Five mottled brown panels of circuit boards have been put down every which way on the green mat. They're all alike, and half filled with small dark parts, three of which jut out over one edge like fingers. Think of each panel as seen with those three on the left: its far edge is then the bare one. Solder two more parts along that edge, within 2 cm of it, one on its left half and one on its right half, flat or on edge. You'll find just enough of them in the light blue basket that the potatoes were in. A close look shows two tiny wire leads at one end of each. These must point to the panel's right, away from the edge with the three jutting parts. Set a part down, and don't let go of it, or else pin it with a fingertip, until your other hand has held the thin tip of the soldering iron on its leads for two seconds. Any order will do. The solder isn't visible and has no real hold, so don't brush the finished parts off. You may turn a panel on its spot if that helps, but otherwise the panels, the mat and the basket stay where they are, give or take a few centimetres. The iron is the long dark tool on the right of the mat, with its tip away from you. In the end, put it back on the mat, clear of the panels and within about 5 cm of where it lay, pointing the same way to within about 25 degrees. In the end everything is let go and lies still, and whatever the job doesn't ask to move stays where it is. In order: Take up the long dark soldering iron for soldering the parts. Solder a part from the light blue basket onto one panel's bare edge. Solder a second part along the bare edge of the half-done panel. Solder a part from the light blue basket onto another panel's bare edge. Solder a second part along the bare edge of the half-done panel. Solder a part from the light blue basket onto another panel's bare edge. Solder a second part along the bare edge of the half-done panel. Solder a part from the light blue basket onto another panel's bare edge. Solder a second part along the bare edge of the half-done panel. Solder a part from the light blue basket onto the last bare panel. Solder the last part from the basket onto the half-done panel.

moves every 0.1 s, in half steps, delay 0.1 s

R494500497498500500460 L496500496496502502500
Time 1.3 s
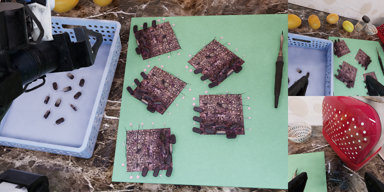C560 R583660370531536588595490471095 L446637357536558573593468480095

R485500493498500502460 L489502493495502506500
R452502476493498507466 L466520477482510520500
R420502459489498511486 L445534463473516530500
R386526440483500515493 L421562445464524543500
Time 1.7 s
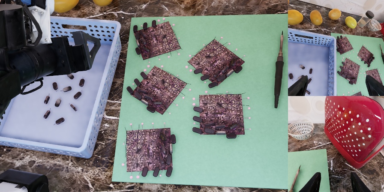C560 R578660369528539588596491474046 L443640356533564569594471482095

R379560424475504518500 L415590425458532550500
R393588421471508517500 L419596419456536554500
R413592423473514514500 L427588420458538552500
R455568444481518510500 L450566436467534541500
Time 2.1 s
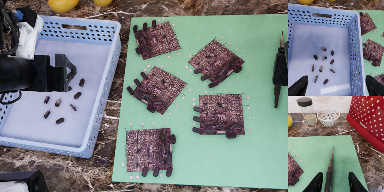C560 R554667359516550585599497483042 L428650349520582553597490478095

R481540464489518509500 L466546453477526530500
R503510488499518506500 L485526469486518519500
R508498497502514504500 L492516479491510511500
R504494502502510500500 L497512484492506505500
